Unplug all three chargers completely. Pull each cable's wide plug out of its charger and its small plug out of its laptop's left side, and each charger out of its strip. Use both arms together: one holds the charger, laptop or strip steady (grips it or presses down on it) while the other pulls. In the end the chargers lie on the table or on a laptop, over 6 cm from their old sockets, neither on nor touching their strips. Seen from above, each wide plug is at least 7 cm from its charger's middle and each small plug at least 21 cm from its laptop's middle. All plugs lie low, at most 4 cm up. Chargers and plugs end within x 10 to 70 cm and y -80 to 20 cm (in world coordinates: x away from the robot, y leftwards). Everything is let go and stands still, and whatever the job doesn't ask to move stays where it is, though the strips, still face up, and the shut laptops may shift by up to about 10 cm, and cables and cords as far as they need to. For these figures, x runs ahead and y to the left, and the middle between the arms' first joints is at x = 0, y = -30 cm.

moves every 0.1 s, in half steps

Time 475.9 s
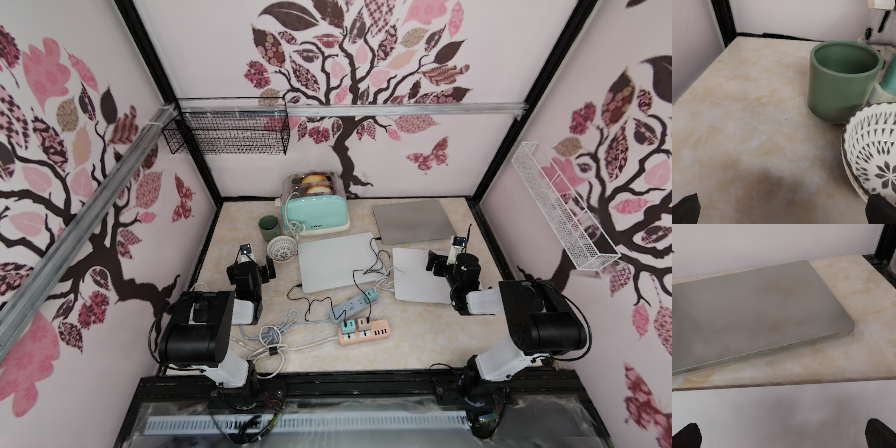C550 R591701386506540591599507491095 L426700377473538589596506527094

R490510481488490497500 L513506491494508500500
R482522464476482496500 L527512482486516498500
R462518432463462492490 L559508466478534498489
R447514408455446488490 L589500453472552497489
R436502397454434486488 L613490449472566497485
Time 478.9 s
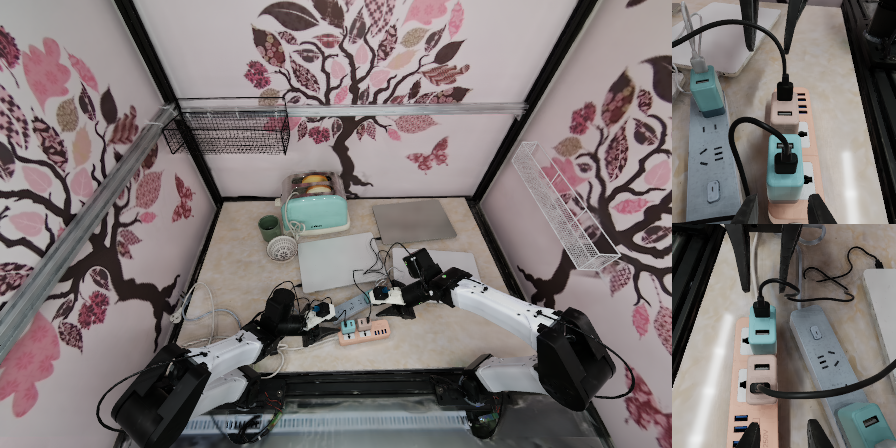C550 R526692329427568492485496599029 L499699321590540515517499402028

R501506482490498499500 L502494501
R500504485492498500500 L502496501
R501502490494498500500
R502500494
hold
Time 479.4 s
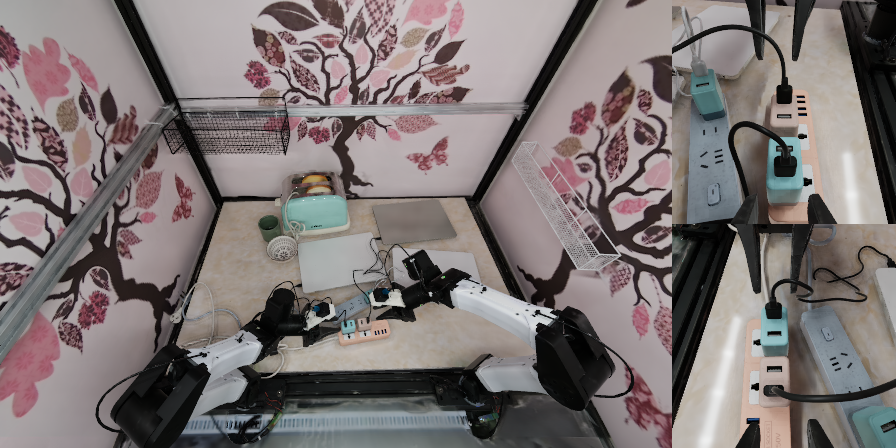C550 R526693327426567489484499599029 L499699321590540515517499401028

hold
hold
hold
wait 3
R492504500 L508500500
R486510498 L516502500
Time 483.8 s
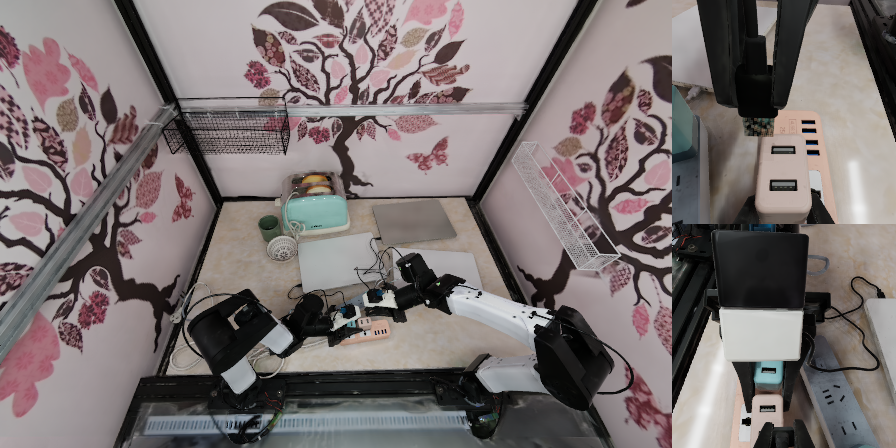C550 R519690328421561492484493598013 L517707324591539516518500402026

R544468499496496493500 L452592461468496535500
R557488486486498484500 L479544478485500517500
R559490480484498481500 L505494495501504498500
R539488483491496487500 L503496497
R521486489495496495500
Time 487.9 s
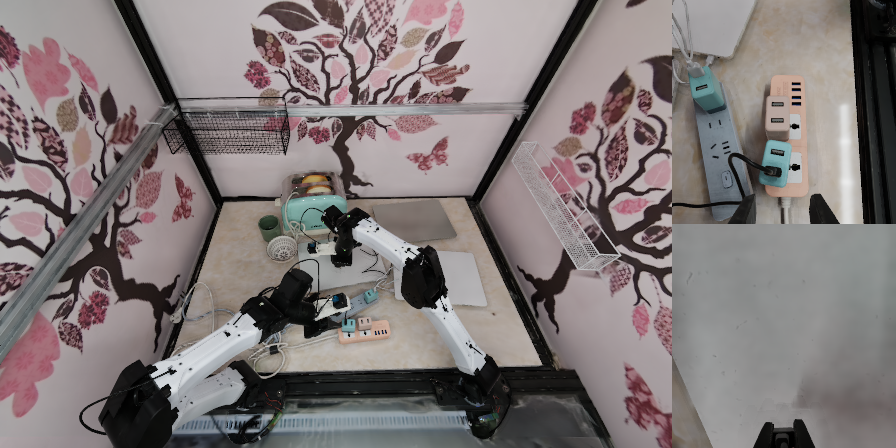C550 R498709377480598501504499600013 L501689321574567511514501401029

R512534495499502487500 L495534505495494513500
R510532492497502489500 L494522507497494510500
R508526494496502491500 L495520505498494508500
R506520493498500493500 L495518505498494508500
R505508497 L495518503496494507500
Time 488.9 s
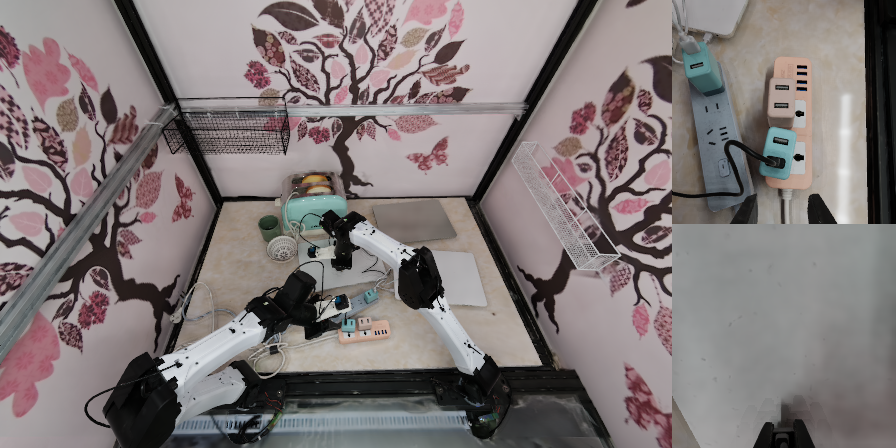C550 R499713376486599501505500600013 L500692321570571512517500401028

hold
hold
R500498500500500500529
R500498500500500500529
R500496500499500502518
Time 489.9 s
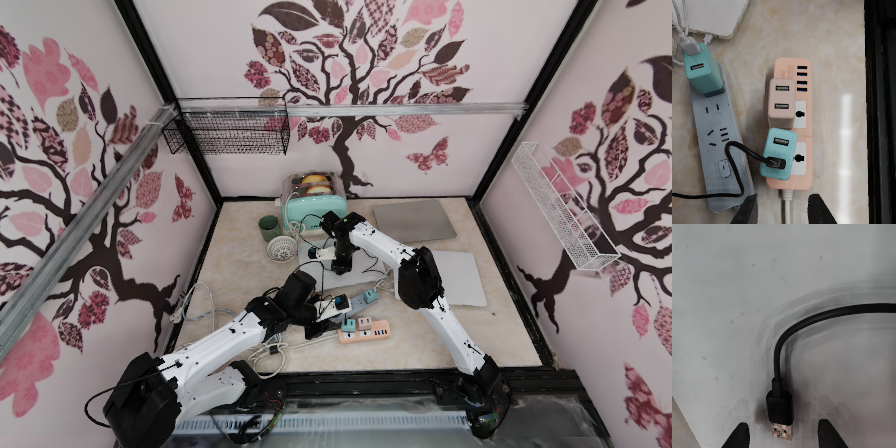C550 R500714376487599500505501600041 L500693321570571511516500401028

R516454494 L498502506499522502500
R526432488498500499500 L501492513500526500500
R519392499501500511500 L506484508503522497500
R510360509507500522500 L506484502503516497500
R510342503508500531500 L503488495501512496500
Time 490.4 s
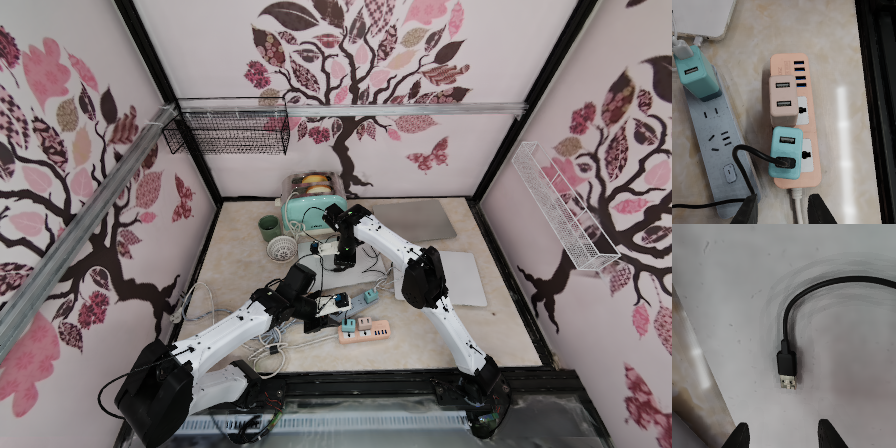C550 R502702375484599500505501600041 L499693323570571505507501400028

R515342483506498534500 L502490494499508498500
R511370449508494539500 L501492496
R505402425513490545500 L501492498
R517444401509488546505 L502492501
R517458403512488549505 L502494501
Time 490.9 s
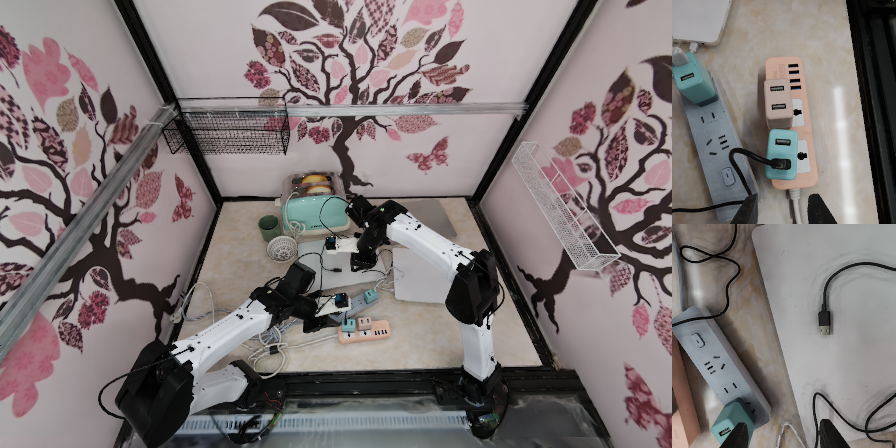C550 R512684360467594500504501600044 L500692323571571503504501400028

R525474403510486550500
R534484401507484551500
R542490403505482551500
R547494405505480551500
R539494421507482553500
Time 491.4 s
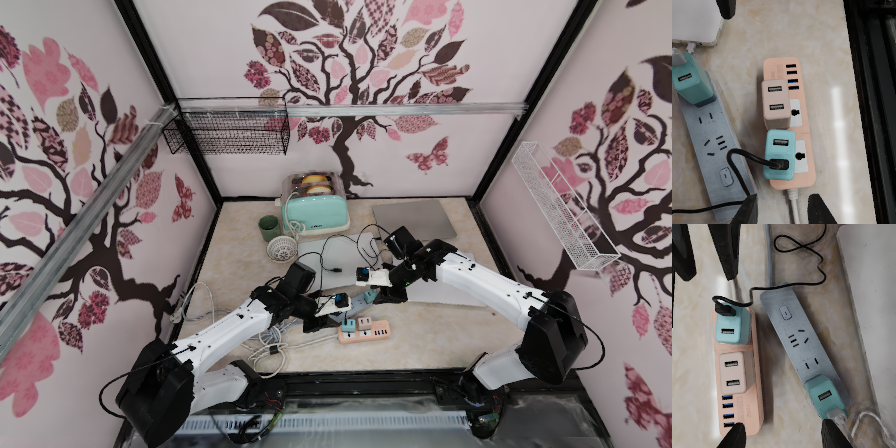C550 R526685335446584496496502600045 L500692323571571502503500400028

R531496429509480554500
R509502457511482561500
R493508478514482566500
R479514501513484569500
R470512513514486572500
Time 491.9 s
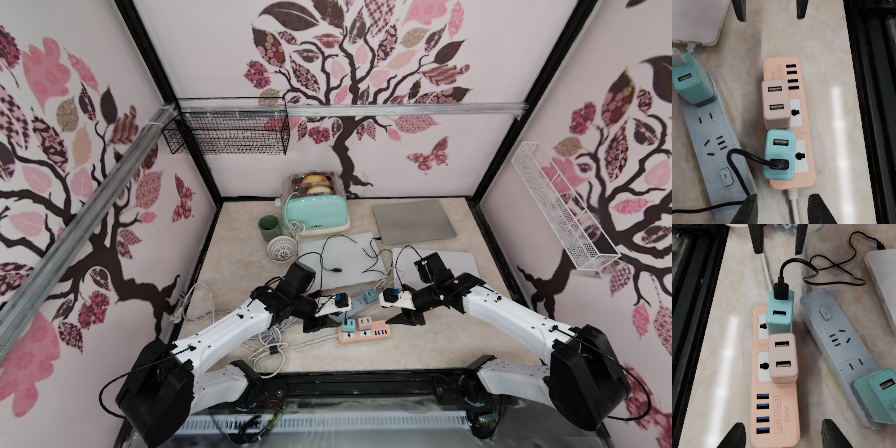C550 R532693326424565493492500600045 L500692323571571502503500400028

R463504522517488570506
R461502523520488567506
R458508512510490556500
R458514502501492546500
R462510496496494532500
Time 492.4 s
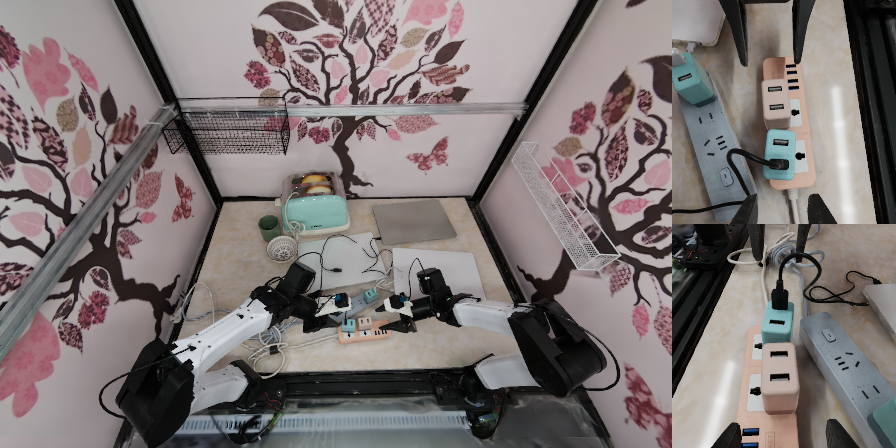C550 R528703326409541491490500600050 L500692323571571502503500400028

R467502493495496519500
R474488497498496514500
R484486500501496511500
R492490500500498508500
R493492496498496508500
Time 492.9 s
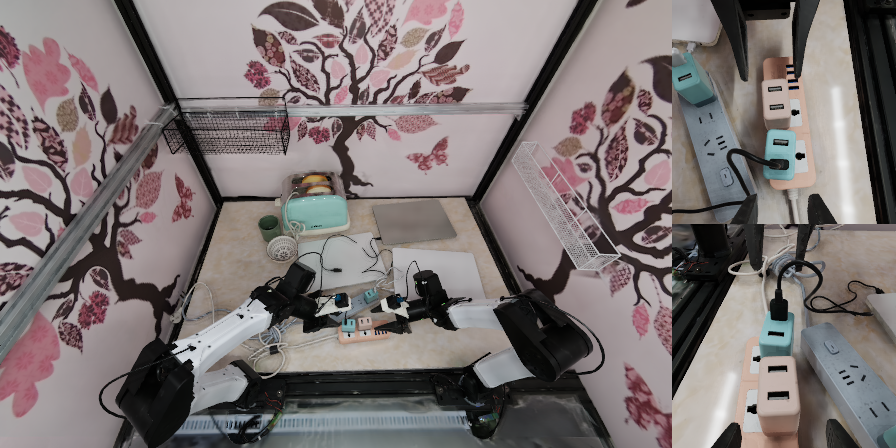C550 R525703326408537490490500599050 L500692323571571502503500400028

R495494495498496506500
R495496495498496506500
R495496495
R497496495
R499498496
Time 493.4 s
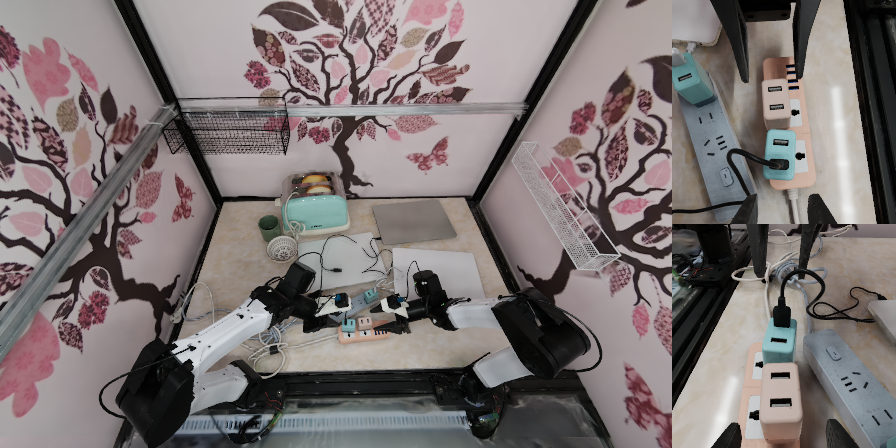C550 R524702326407535489488500599050 L500692323571571502503500400028

hold
hold
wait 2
R494504500 L504504501
R490504499 L508508502
R476510498 L516516502
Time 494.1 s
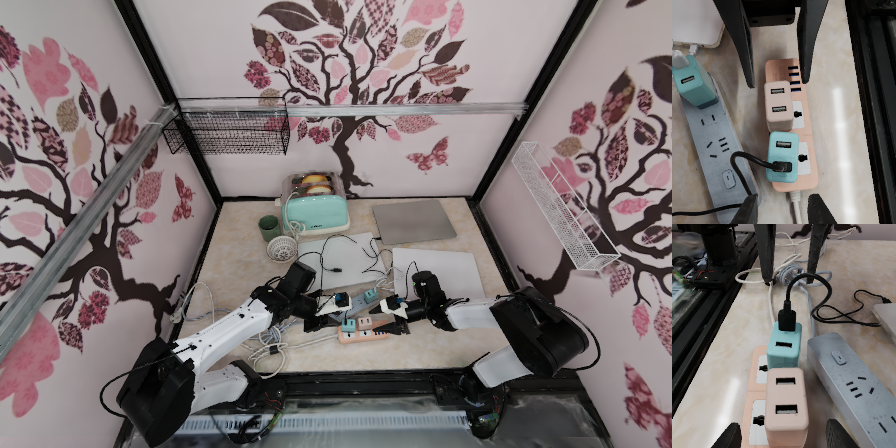C550 R523702324407534487487501599050 L500692324571570503504500400028

R465514501 L523524500
R453520504 L525530498
R448520511504508499500 L528536497
R448516516506510500500 L519536497
R447512519506512500500 L514532493
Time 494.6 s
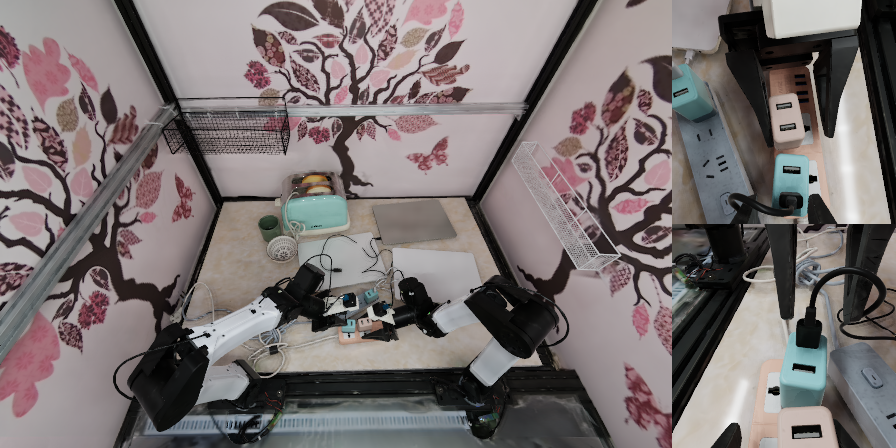C550 R515707321408534483483504599050 L505696325571570503503501400028

R459504522508512502500 L506524493499498502495
R466498526508512502500 L502522494499498502495
R478494529510510503500 L498522493497498503493
R485492527510510503500 L496522493497498503495
R489492526508508502500 L496520491
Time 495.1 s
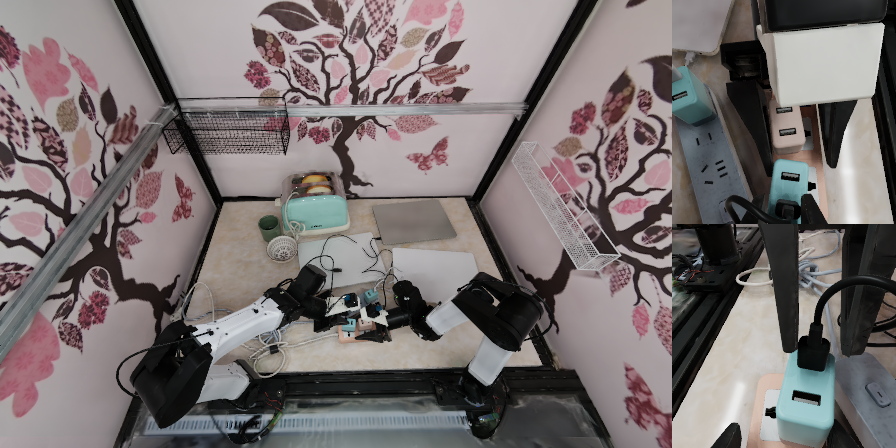C550 R511708321407534485485503599050 L506697325572569503504500400019

R490494522506506502500 L496520491
R493496521506506500500 L496520491
R493496521506506500500 L496520491
R494498517506506500495 L494518492499500504495
R497500512504504499495 L496514493499500504495
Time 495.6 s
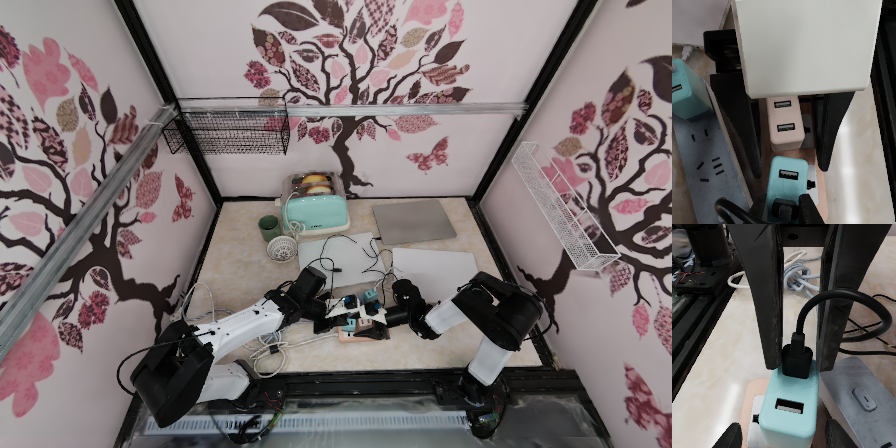C550 R510708323407534488487501599048 L506699324571570504505500400016

R498500506502502501490 L497506495499502502491
R499500504502502501490 L501500498500502500492
R500500500500500500490 L501498498500502500493
R500500500500500500490 L501498498500502500495
R501500498500500500490 L501498498500502500495
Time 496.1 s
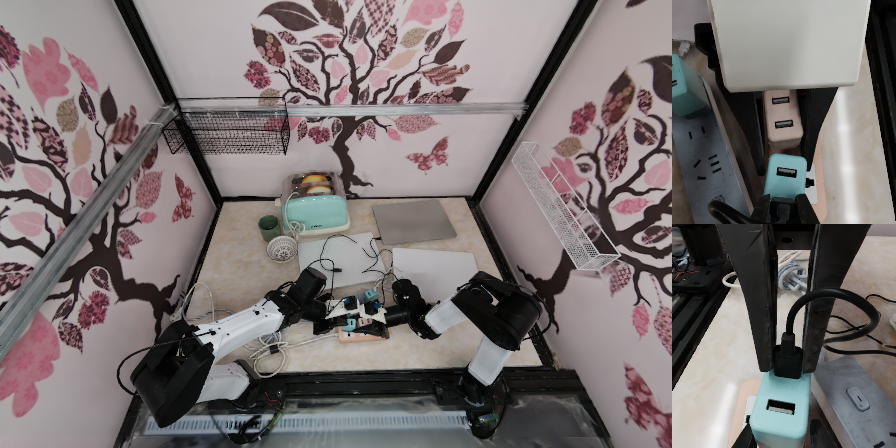C550 R510708324407534489488500599030 L506699324571571504505501400013

R501500498500500500490 L501498498500502500505
R501500498500500500490
R500500500500500500490
R500500500500500500495
R500500500500500500495
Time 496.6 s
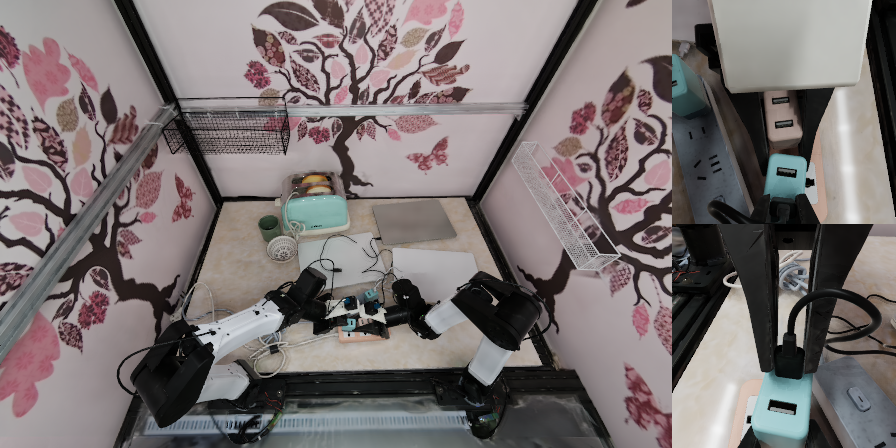C550 R510708324407534489488500599027 L506699324571571504505501400013

R517536490488506484495 L506488502501502496500
R536572482477510469505 L511478505504502493500
R553598472468514457500 L518460511507502487500
R568620462458518446500 L523444516513504481500
R571626458457518443500 L527428522517504475500
R576630456455518441500 L533414525520506470500
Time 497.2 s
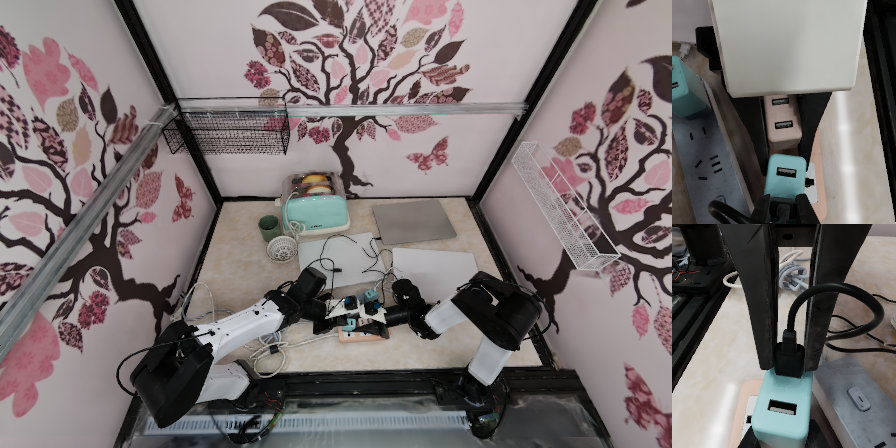C550 R510708324407534489488500599027 L506699324571571504504501400013

R573628457457518441500 L534404527523506467500
R573628459457518441500 L536396528526508465500
R573628457457518441500 L525396525523506467500
R573628459457518441500 L513398522522506471500
R553598470466514456500 L489406512513504481500
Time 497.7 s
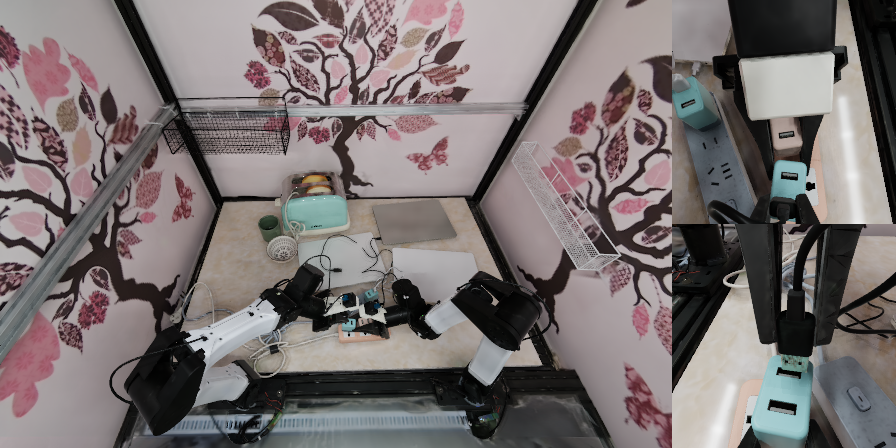C550 R510708324407534489488500599027 L506691325575566506503505400013

R534568482476510471500 L462442496502500499500
R515530489489504487500 L441484479488498513500
R498492499501498502500 L436502469480498520500
R499494498 L455500476486498513500
L475492485492500506500
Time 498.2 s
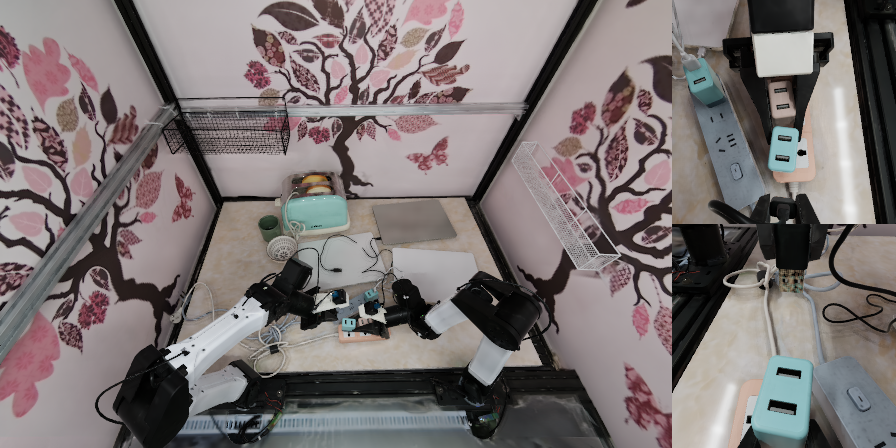C550 R510708324407534489488500599027 L498689323570571503504501400013

L490488491
L496486499
L499482504
L498482506
L500482506503498495500
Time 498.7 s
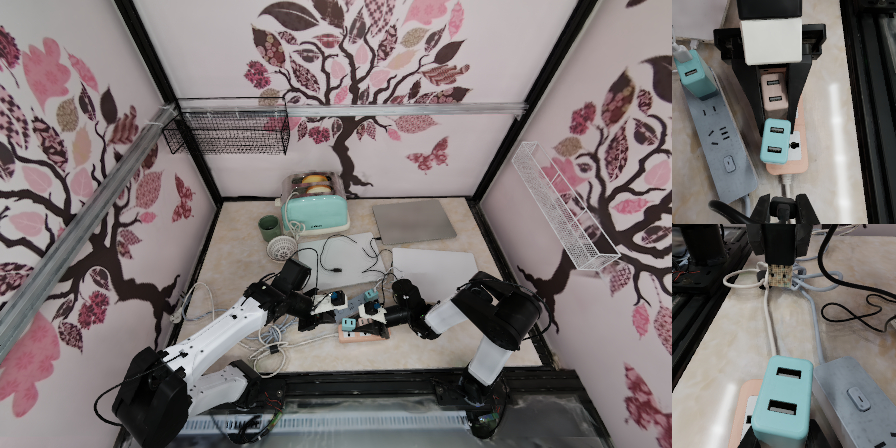C550 R510708324407534489488500599027 L497688322570572502503499400013

L501488504
L502494501
hold
hold
hold
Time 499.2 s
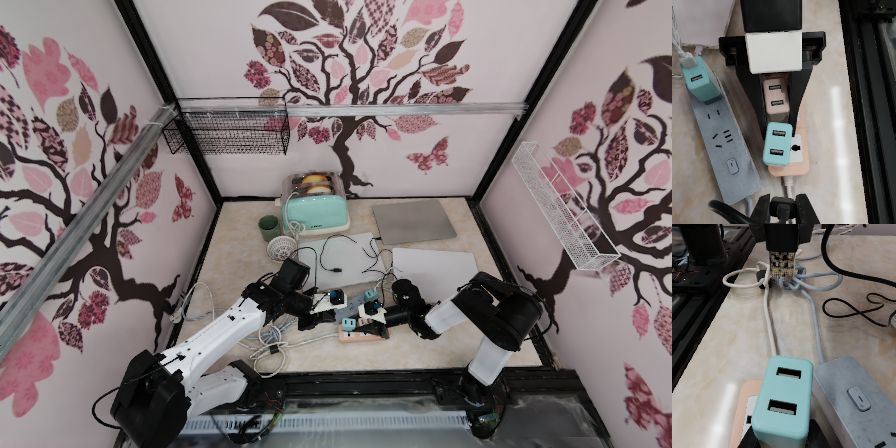C550 R510708324407535489488500599027 L497687322570571503503500400013

L487504503497496505500
L472508503494492509500
R501498498500500500514 L442512510489484520500
R501496498498500499510 L416518513487478528500
R504494499498500499521 L385520528487468536500
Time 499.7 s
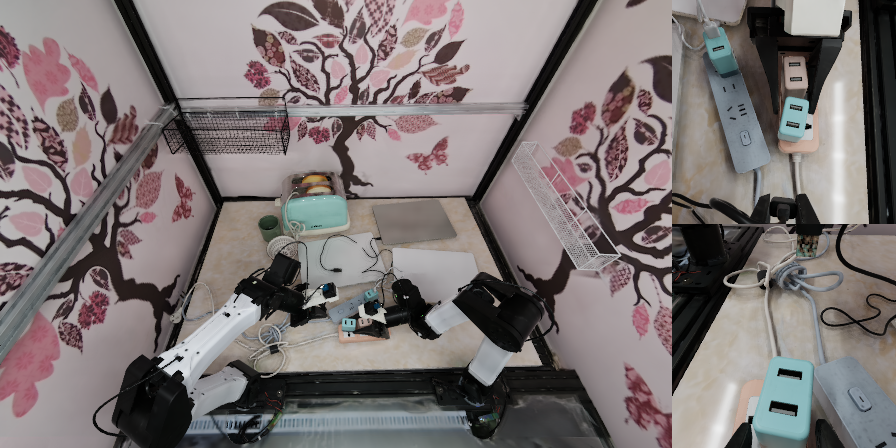C550 R510707323407535489488501599041 L489687326566575507514496401013

R509492498497500497514 L364524539487462544500
R521494499495500497509 L350532552489460549500
R531496500495500497500 L346540559489460549500
R565512488488498484506 L339560555483460549500
R596528473480496474506 L336570552480460546500
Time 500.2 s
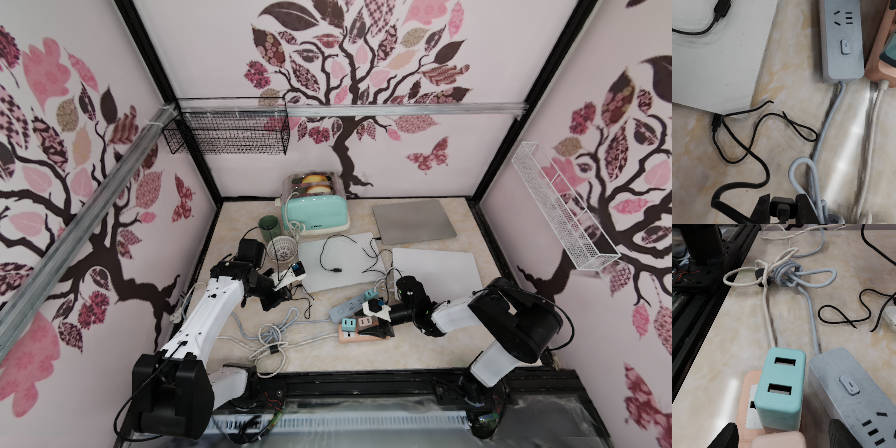C550 R515705324408538490491503600055 L460691341542588521546499411013

R605534471488494466514 L340576551478462544500
R599540470497492462511 L346578551481464541500
R572538475504490468511 L377580543482472537500
R551526493510492476505 L402582535483480535500
R529518499508492486500 L440580517481490532500
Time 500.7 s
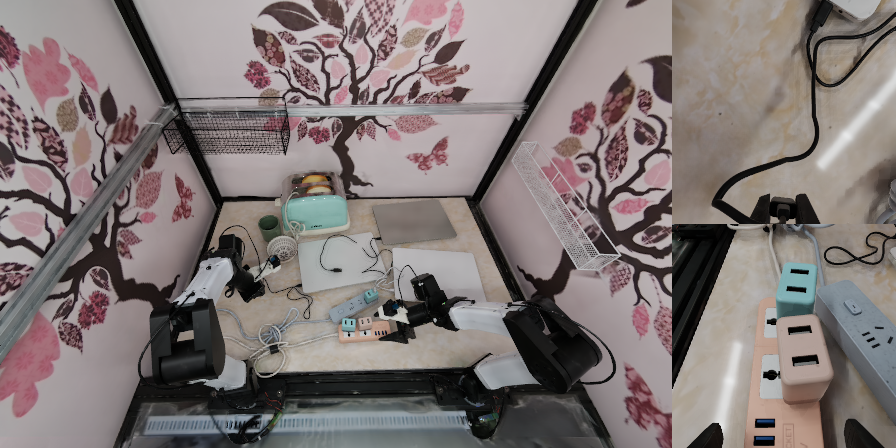C550 R529709323416554490490503599071 L437705350521597516564499423013

R516512500506496491500 L461576506482494530500
R508506500503496497500 L474564495483496527500
R506504502 L483558485482496522500
R505502503 L491546479483498516500
R503500505 L492538475484498512500
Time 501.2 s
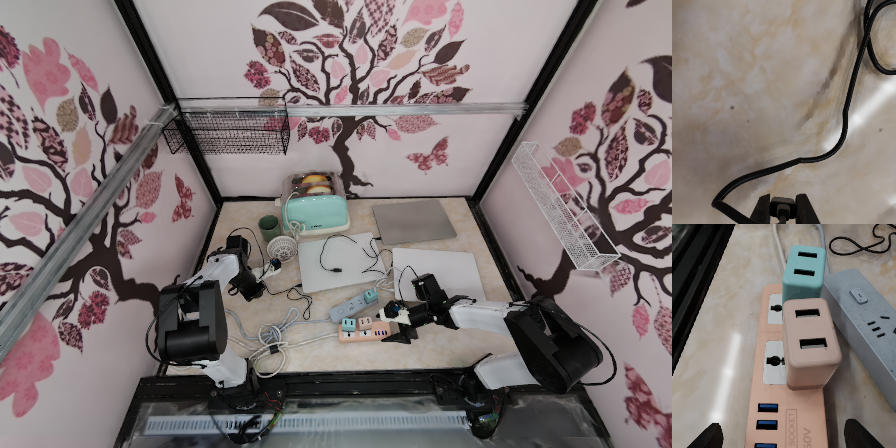C550 R530710323418556490488501599071 L433712352510599511566502425013

R501500504 L494530476485498509500
L496528476486498507500
L496526476486498507500
L498524477488500507500
L498522477488500505500
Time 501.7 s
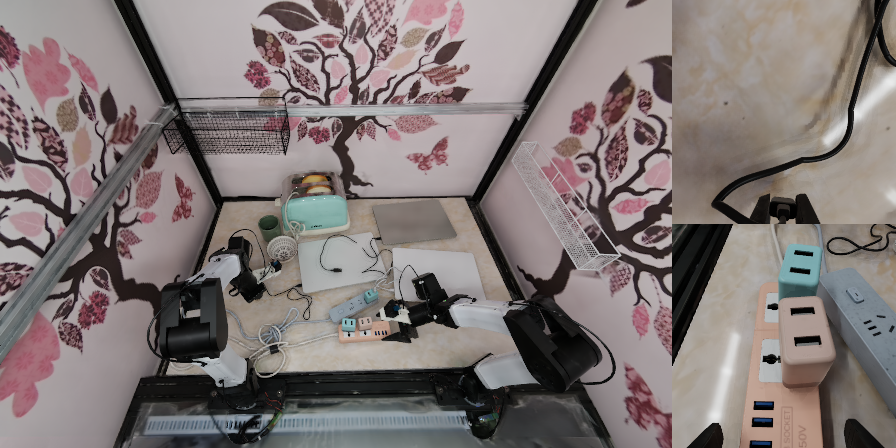C550 R531710323418556490488500599071 L433714351508599508566501425013

L498514483493500504500
L498506491
hold
hold
hold
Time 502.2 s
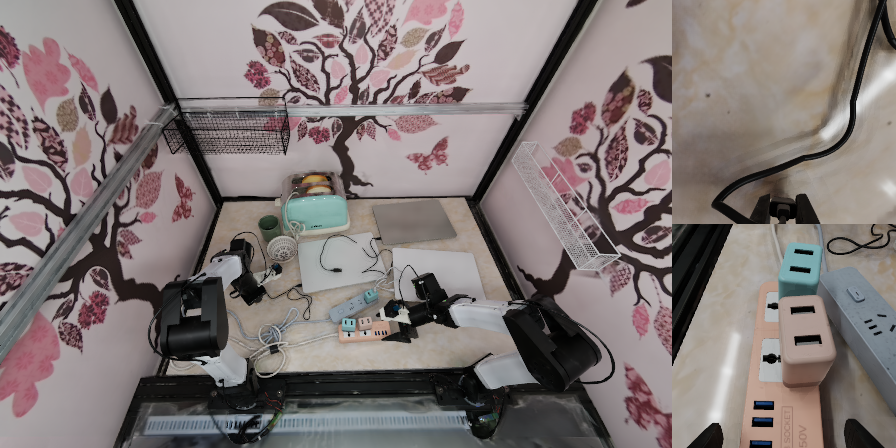C550 R531710323418556490488501599071 L433716349506600506566501425013

hold
L502500501501500498528
L502498501501500498528
L498488491497500497518
L497476481494500498500
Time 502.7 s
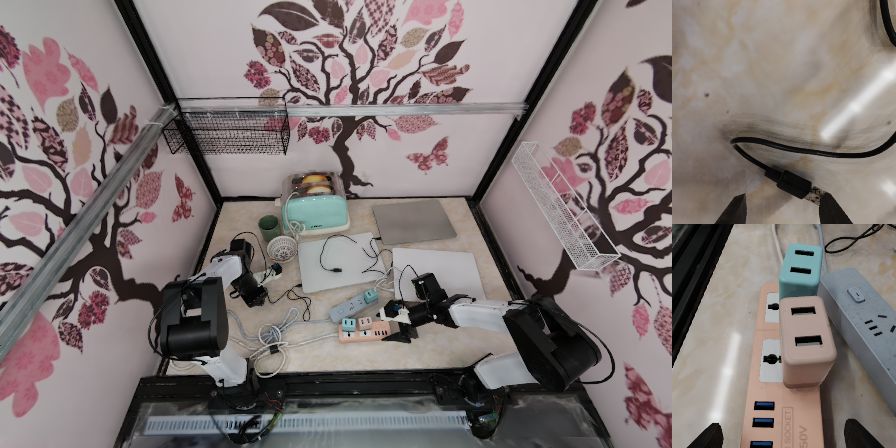C550 R531710323418556490488501599071 L433716348506600505566500425041

L492442469493500494500
L489406462494500492500
L488362482512502487500
L494338498524504479500
L536368489526516472500
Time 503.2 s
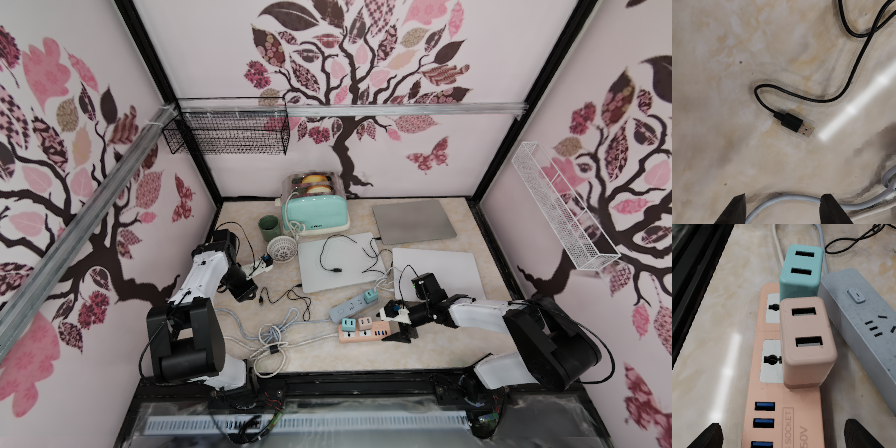C550 R531710323418556490488501599071 L430697347510599512567502426041

L574406476523528467500
L622456461520542462500
L650484463523550460500
L669498461526554457500
L672498468530554454500
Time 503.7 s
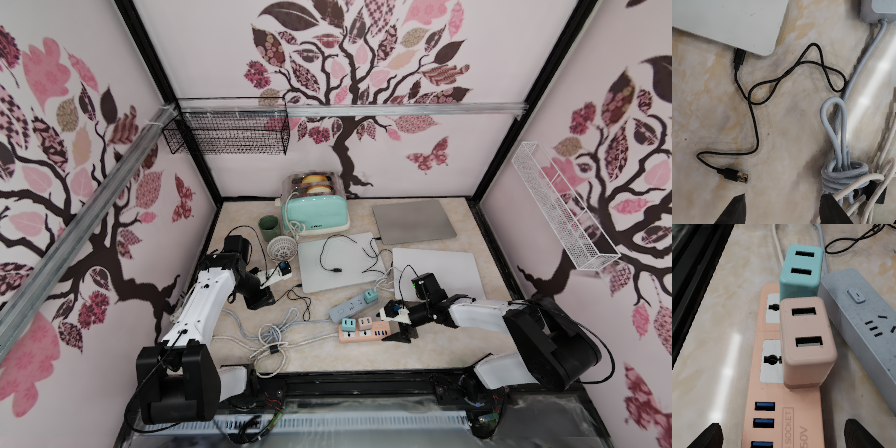C550 R531710323418556490488501599071 L453692338533593516545500411041

L673494477531552450500
L675492479530550448500
L675490477524550446500
L674488475521548443500
L653492476515540448500
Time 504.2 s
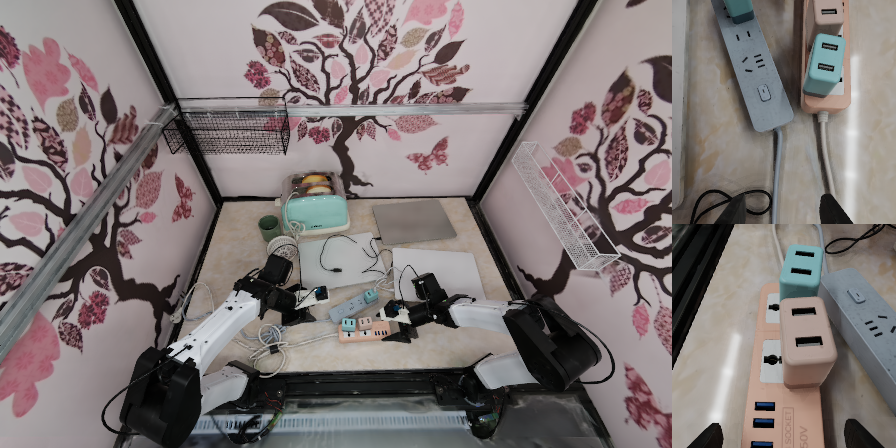C550 R531710323418556490488501599071 L485696328560579508510502401041

L635502475508534454500
L591510482500518469500
L560512491497508481500
L534498503500502485500
L523490508501500488500
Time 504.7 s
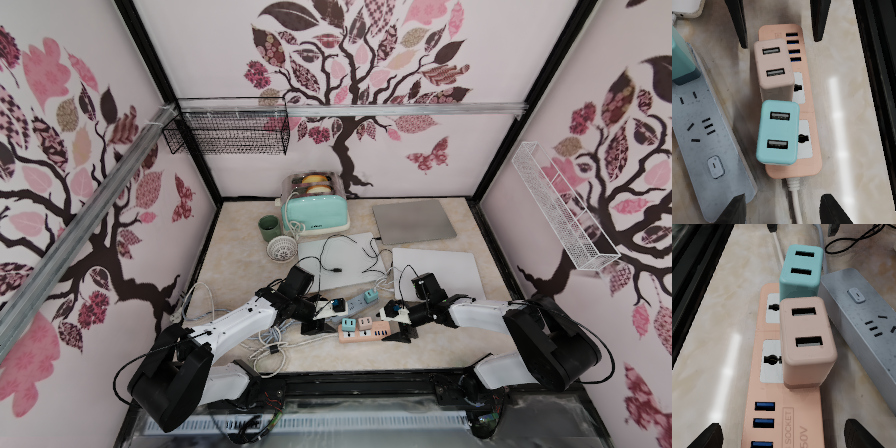C550 R531710323418556490488501599071 L497701323569573499500499400041

L516486508503502490500
L514488504503502490500
L512488503502504492500
L512488501502504492500
L510490501502502494500
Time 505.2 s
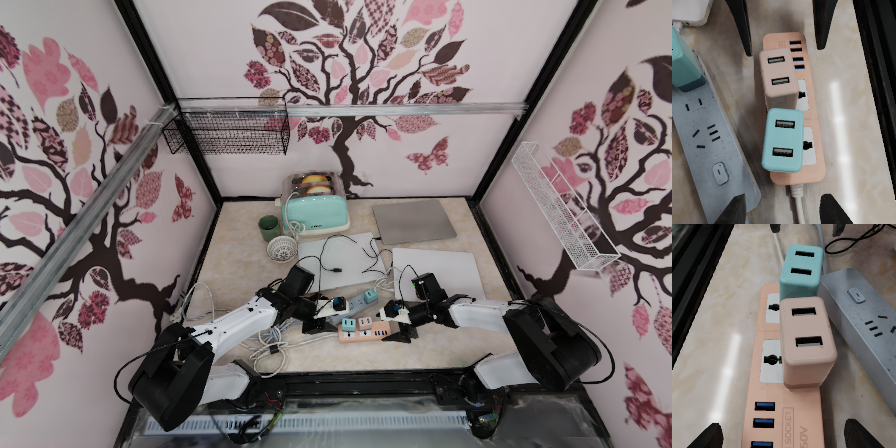C550 R531710323418556490488501599071 L498701324570571500500499400041

L508492502
L504494501
L501496502
hold
hold
R496504499 L506502502
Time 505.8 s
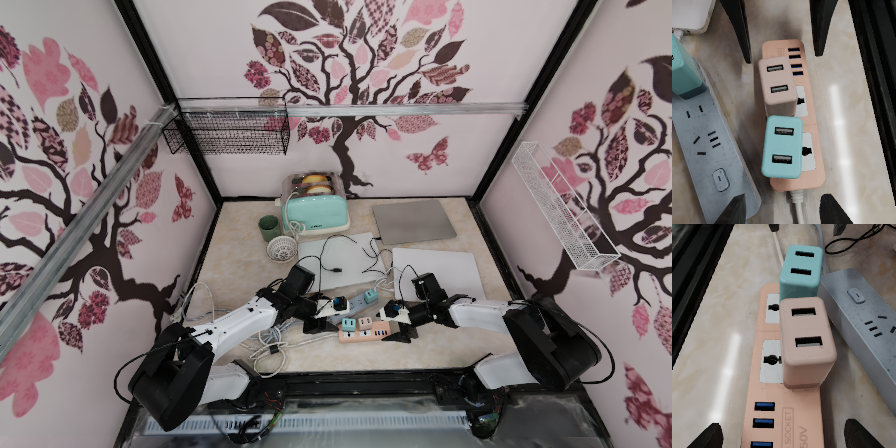C550 R530710323418556490488501599071 L499700324572570499499500400041

R490508499 L510508501
R474518497500502500500 L520518501
R464528495500504500500 L527530501
R456534493501506498500 L531538502
R457538497501510496500 L530540506501496502500
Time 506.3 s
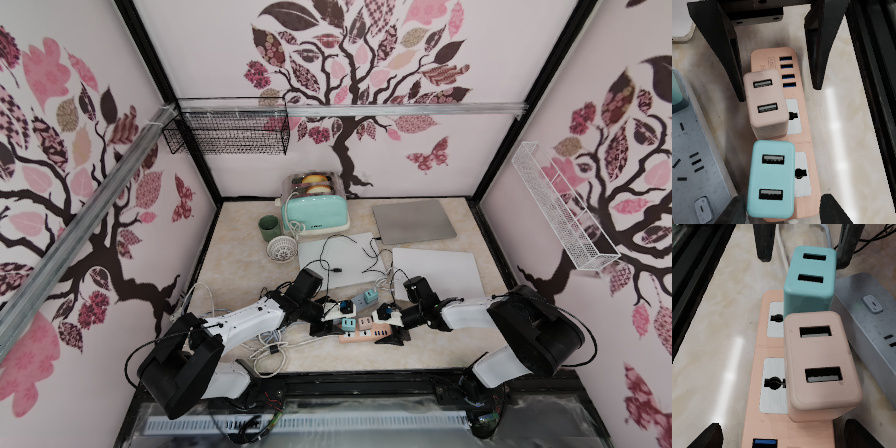C550 R525714321417555488487502599071 L505704322572569496497498400041

R465530507505512497500 L524534510504496501500
R472522511507512498500 L519528513504494501500
R487512511506510500500 L509518513506494502500
R496508507504508499500 L503510511506494502500
R501508502503506497500 L497508510505496503500
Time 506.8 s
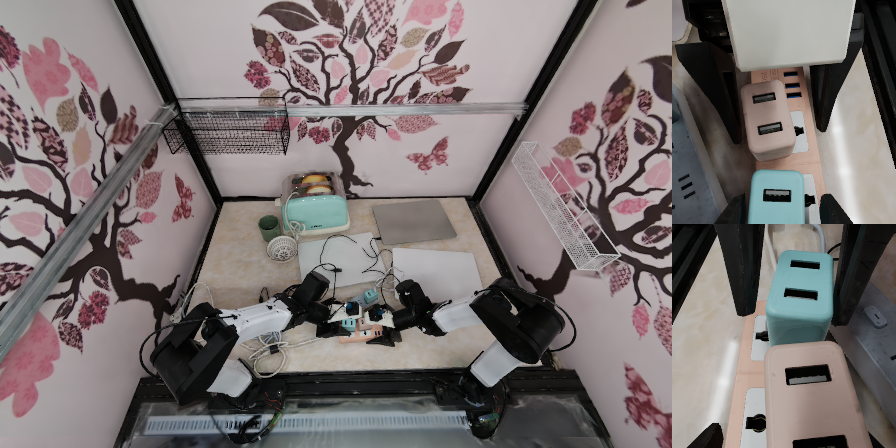C550 R520716323416554491490501599071 L508706323573568497497499400041

R504510499501506496500 L494510507503496505500
R507512498502504494500 L493510504503496505500
R505512495502504494500 L493510504503496505500
R505510495499502496460 L495510505503496505460
R503506497501502496460 L495508503501498502460
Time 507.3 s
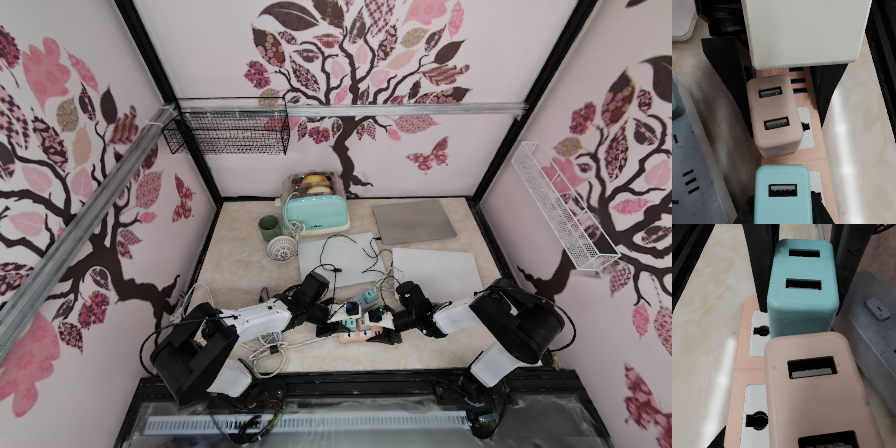C550 R520717322417555492491501600051 L508707324572569500499500400026

R502502501501502498460 L498504501499500502475
R501502502501502498460 L499504496498502501475
R501502502501502498460 L499504496498502501474
R501502502501502498460 L499504496
R518524494495504488490 L503498497498502499490
R533546484488508476490 L504494499501502496490
R546562475481510468490 L509484504502502494490
R560576468477512461490 L513474507504502491490
R562578467478514459490 L516466510507504487490
R565582465476514457490 L517458513508504484490
R564580467476514457490 L517452513510504484490
R562580469478514457490 L517446515511504482490
R562580467476514457490 L507442512511504482490
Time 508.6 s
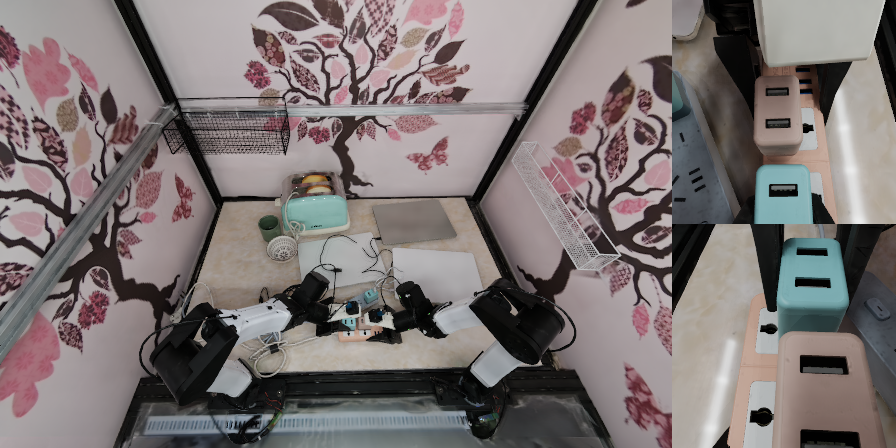C550 R520717322417555493492501600049 L508707325572569500499501400026

R564580467476514457490 L497440512510504484490
R547562477483510469490 L477432502505504489490
R535544486487508478490 L459426500502502494490
R520522495493506488490 L451426500500500500490
R503498505499500502490 L444450492496498509490
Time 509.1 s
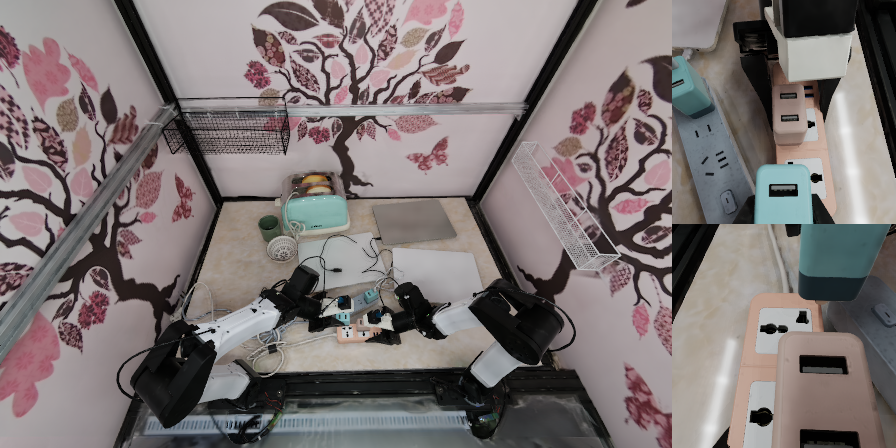C550 R519717321417555492491500600049 L502699325573568501500502400026

R503500505 L465474483494502509490
R505502503 L479480486495504503490
R507502504 L493478496
R505502503 L499472504503502495490
R505502503 L504468509506502493490
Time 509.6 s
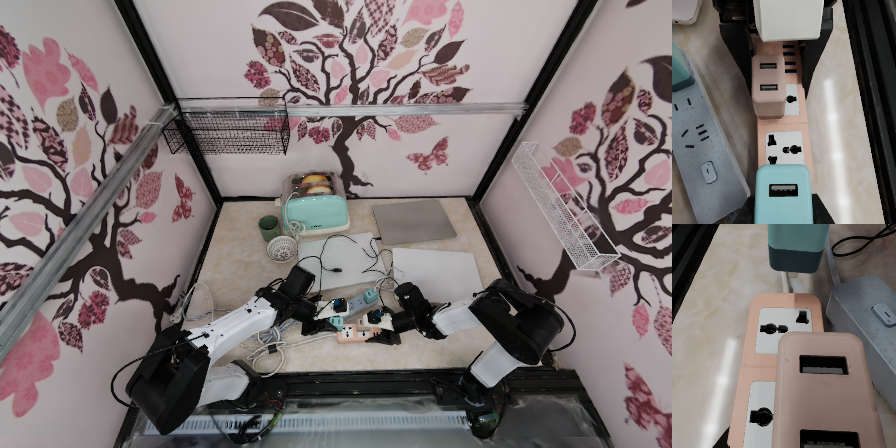C550 R519717321417555492491500600049 L498699322569572497499497400026

R507502506 L506468510506502491490
R505502503 L506472510506500491490
R505502503 L503482505504500493490
L501492502
hold
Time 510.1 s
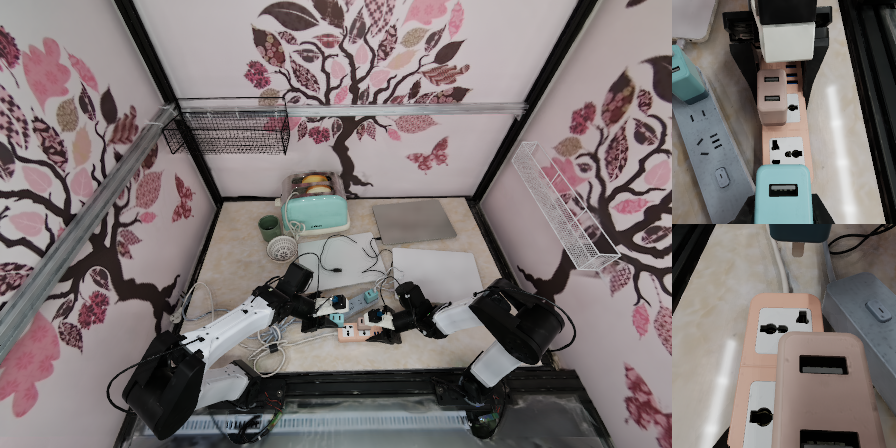C550 R520717322417555493492501600049 L499696323572569498498499400026

hold
hold
hold
R501500498 L485502500496498507490
R501498498 L470504496493498513490
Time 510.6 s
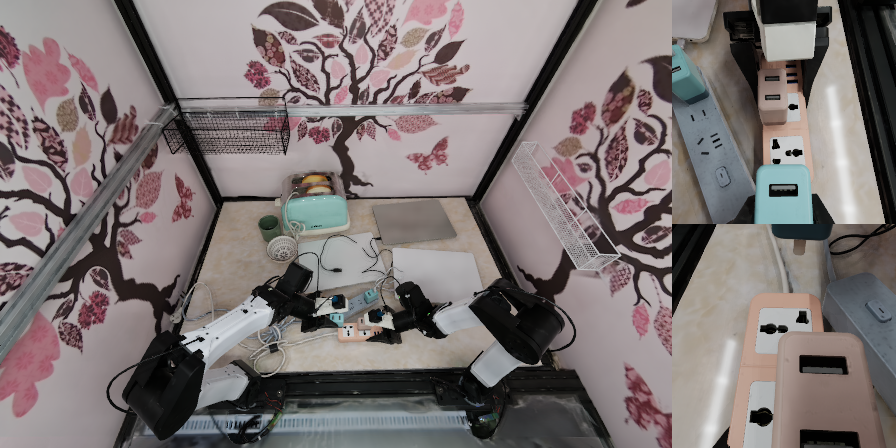C550 R520717322417555493491500600049 L498695323572570498499499400026

R502496499498500499514 L439502503488496524490
R503494497498502499510 L414502505483494535490
R505492497497502497523 L384496524484492545490
R503484495498500501513 L363498533486492554490
R512476495498498501508 L344504544488494561490
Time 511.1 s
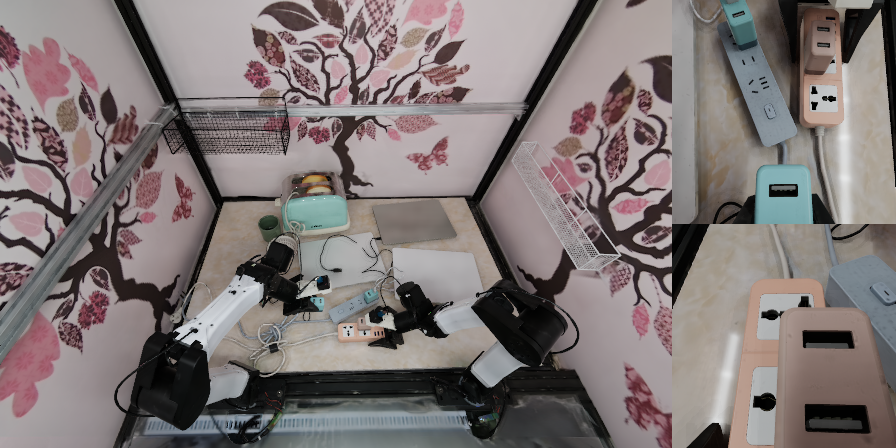C550 R522718322419558492493503600071 L481689334559581504509498400026

R518474494496498501500 L337510549490498563490
R540464490493498502500 L333522554491502566490
R556454484491496504500 L332532558493506568490
R565456490495494513500 L331544553488508569490
R564466492499490520500 L330550549484510570490
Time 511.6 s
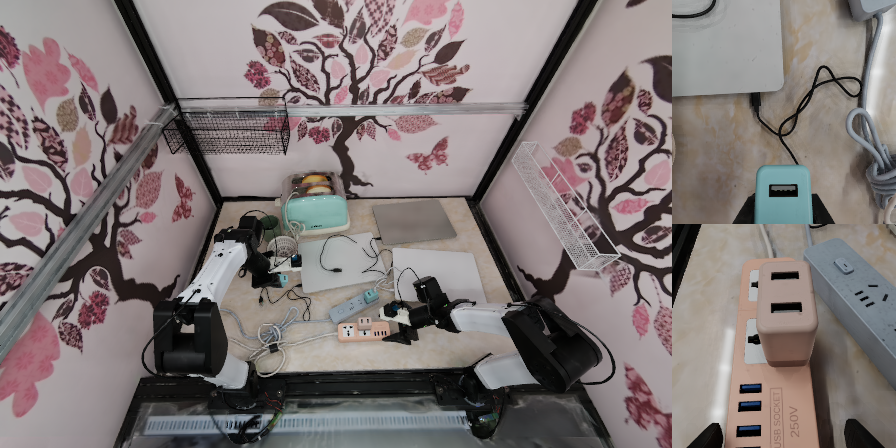C550 R534714325420560497498504600071 L451690353528596509514505401026

R546480491501486521500 L328552550484510570490
R525480490507484522500 L327552554484510570490
R501478488505484520500 L328548557486508571490
R490476491504486517500 L331546562488508571490
R487476495502490515500 L356550552489506565490
